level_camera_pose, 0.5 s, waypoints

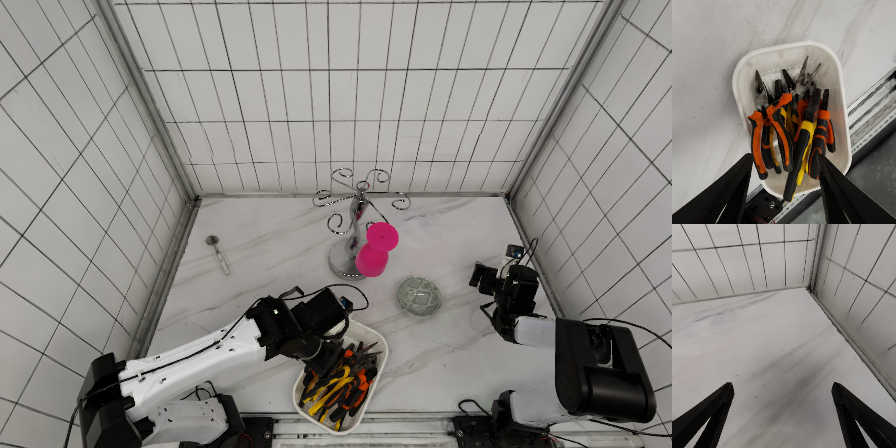R 433 795 510, 21 41 89, 97 4 -24, 94. L -28 745 261, 29 95 13, 74 -14 -66, 63. Camera 884, -1 76 65, 100 1 0
R608699377521541589597504476094 L493686315529595513574486434063

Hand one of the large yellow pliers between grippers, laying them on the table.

L499685306527596497568479430055
